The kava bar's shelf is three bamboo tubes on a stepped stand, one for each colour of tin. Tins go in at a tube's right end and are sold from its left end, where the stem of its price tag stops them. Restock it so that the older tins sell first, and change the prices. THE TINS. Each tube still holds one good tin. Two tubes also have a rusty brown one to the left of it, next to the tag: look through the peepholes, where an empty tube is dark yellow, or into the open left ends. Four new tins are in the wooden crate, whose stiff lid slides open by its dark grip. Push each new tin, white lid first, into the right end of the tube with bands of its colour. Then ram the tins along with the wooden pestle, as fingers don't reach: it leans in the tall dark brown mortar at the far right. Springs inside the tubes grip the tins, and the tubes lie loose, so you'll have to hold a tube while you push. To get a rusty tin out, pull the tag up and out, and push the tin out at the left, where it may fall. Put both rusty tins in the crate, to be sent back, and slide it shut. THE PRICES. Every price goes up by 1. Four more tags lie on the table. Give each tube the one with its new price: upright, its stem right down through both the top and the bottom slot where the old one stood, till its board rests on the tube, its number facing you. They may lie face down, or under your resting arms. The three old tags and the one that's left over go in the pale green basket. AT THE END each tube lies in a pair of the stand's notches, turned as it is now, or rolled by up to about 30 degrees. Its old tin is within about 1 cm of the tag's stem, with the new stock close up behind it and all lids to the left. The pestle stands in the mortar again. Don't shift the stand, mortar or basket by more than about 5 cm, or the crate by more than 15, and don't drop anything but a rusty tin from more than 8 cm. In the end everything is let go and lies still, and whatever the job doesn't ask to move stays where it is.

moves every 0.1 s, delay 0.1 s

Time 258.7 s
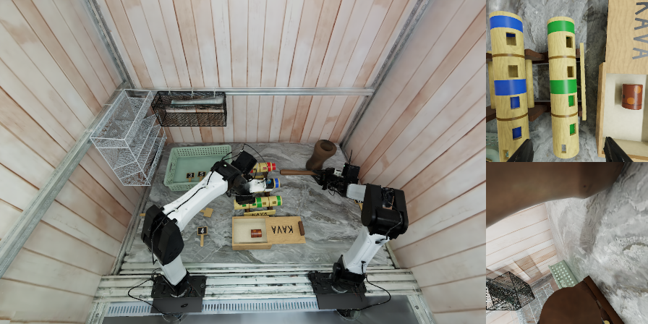C551 R588706398445543571499585447022 L509683354537591518506517402058

L493492538509500499500
L496492540510501498500
L498492543511501498500
L497492551513501497500
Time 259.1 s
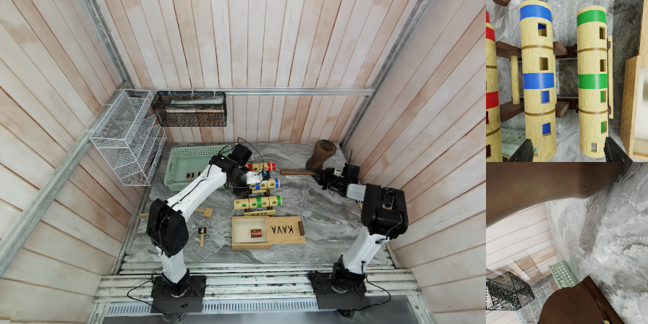C551 R588706398445543571499585447022 L506683365537590522507521403058

L497492542511501497500
L497495541511501497500
L498495543512501496500
L500495541512501496500
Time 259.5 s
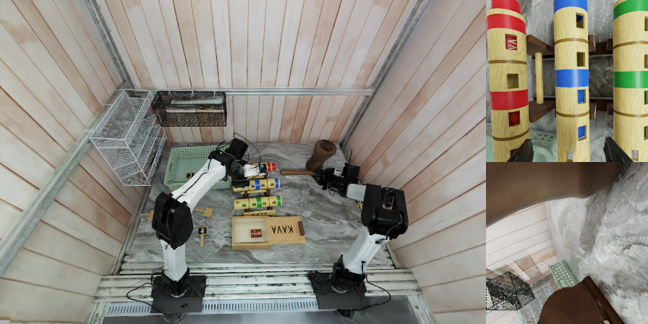C551 R588706398444543571499585447022 L504685377537589528508527404058

L500498540511501496500
L500499537511501496500
L503499536511501496500
L503500534510501496500
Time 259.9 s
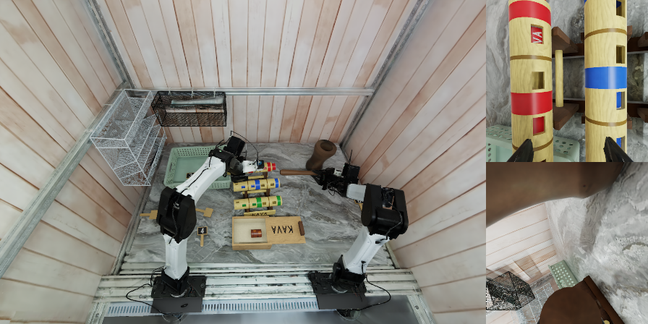C551 R588706398444543571499585447022 L503689386538586533509533406058

L506500529509501496500
L507499526508501496500
L509497521507501497500
L509500518506501497500
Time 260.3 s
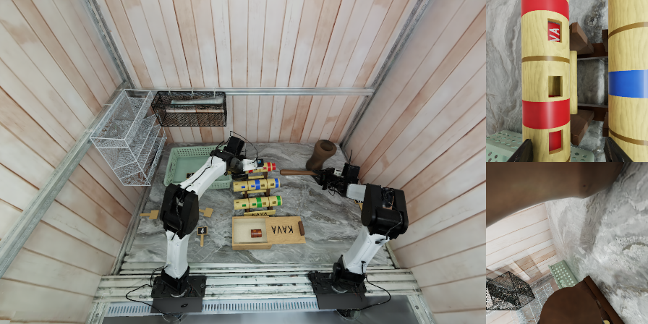C551 R588706398444543571499585447022 L504693392539584537509537407058

L508502514504501498500
L507503512503501498500
L507504510503501499500
L508506509
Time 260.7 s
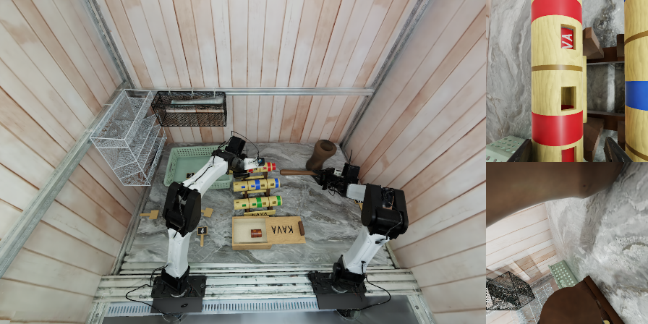C551 R588706398444543571499585447022 L506694396540583539509539408058

L508506508
L506507509
L506504507
L506503506
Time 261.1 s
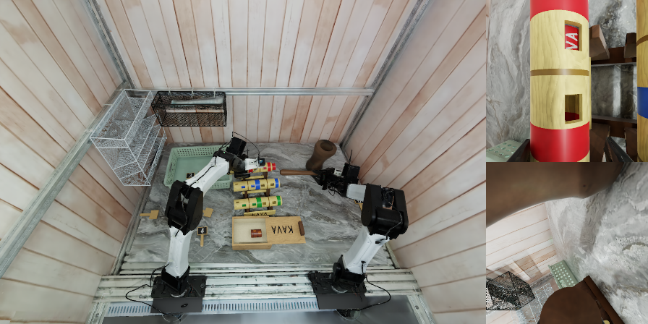C551 R588706398444543571499585447022 L507698398540583540509540409058

L507502506
L508503506
L508502506
L507499504
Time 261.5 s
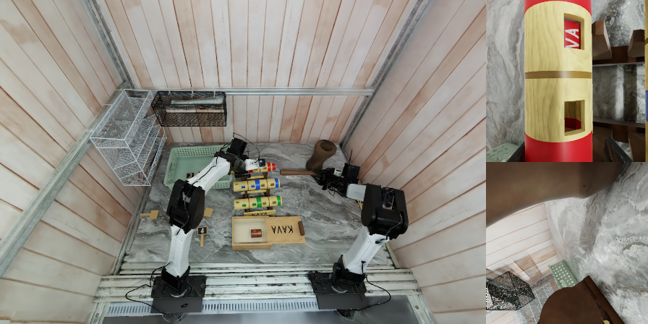C551 R588706398444543571499585447022 L507700399540583539509539409058

L507496503
L506495503
L506495503
L506495503
L506495502
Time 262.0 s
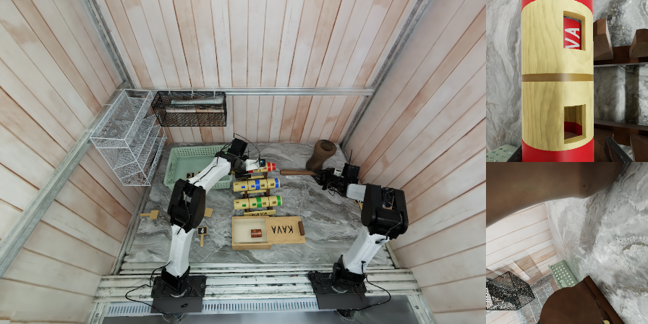C551 R588706398444543571499585447022 L508700399540583539508539409058

L504495502
L503495502
L501496502
L501497502
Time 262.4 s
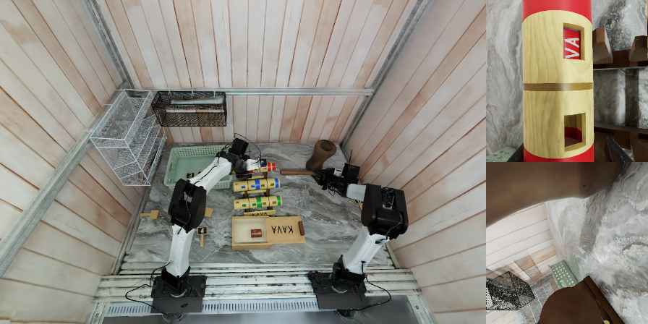C551 R588706398444543571499585447022 L509700399540583540508540409058

L500498502
L500498502
hold
hold
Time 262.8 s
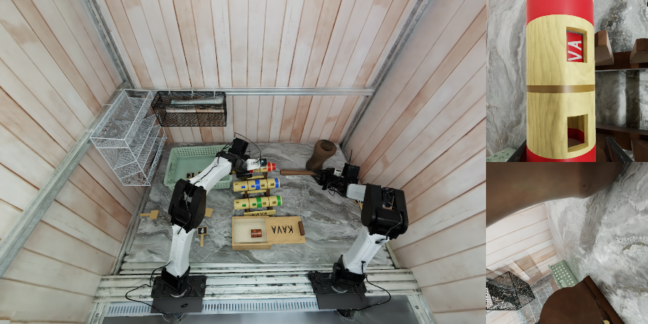C551 R588706398444543571499585447022 L509699399541582540508540409058

hold
hold
hold
L498498502500499499476
L497496504500500498476
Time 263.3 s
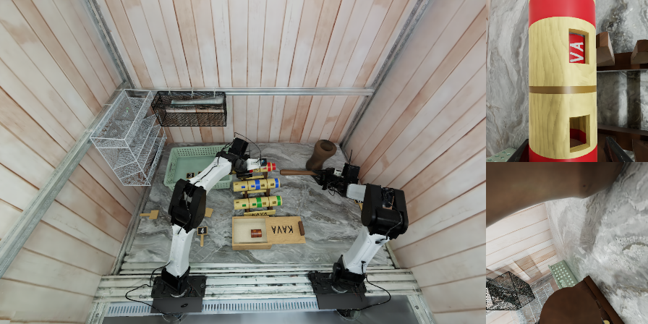C551 R588706398444543571499585447022 L509699400541582541509541409053

L498497502500500498487
L499498500499500499490
L499498499499500499490
L499498499499500499490
L499498500
hold
L499498500
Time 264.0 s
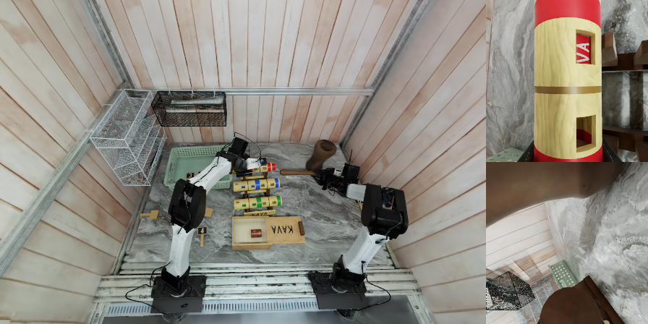C551 R588706398444543571499585447022 L509699400541581541509541409046

hold
hold
hold
hold
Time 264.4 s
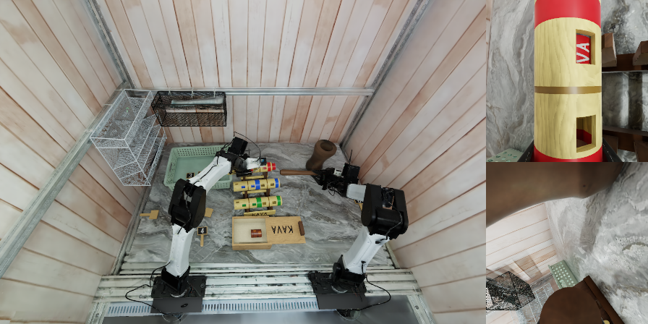C551 R588706398444543571499585447022 L509699400542581540509540409046

hold
R497488505
R494477511
R491472513
R487467516
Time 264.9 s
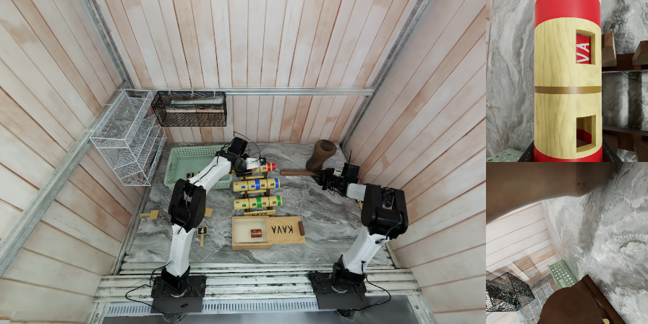C551 R588705398444545570499584445022 L509699400542582540509540409046

R486473511503501499490
R487478507503502499490
R487480505503503499490
R486480505504504499490
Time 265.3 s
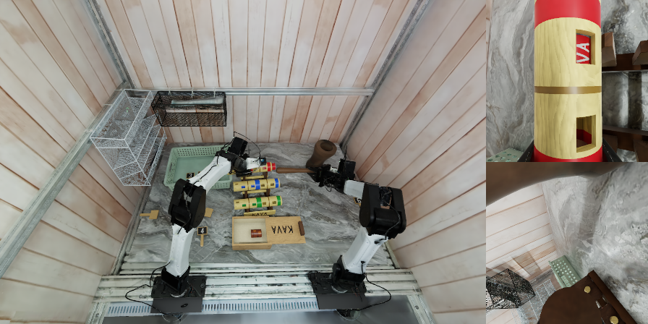C551 R583703400442545568500583444022 L509699400542582540509540409046

R485481504504504499490
R480482503504502499490
R477482503505501500490
R474482502505500500490
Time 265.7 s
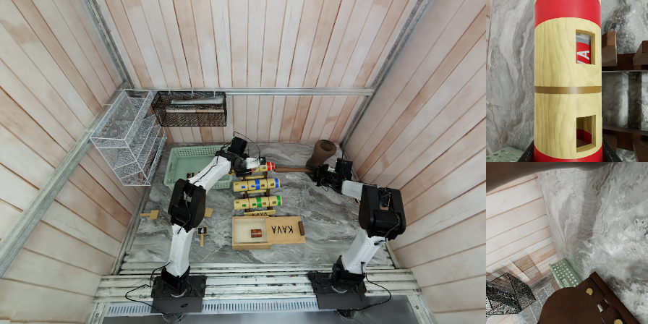C551 R580703400445547569499582443022 L509699400542582540511539409046

R475481501506500500490
R476480501506499500490
R477479502506499501490
R476477502507498501490
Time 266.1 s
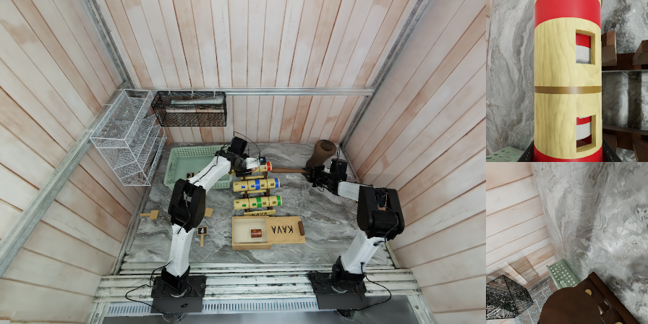C551 R577704400447548570499582442022 L509699400541582540511539409046

R472478502507498501490
R469477502507497502490
R466477501507496502490
R464477500507495503490
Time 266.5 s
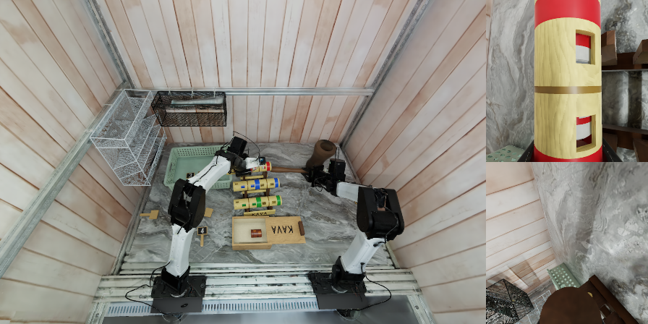C551 R576704400450549571498582442022 L508698400541582540511539409046

R465477499507494503490 L502500499
R470475500508494504490 L502500499
R478472503509495503490
R476473503509495503490
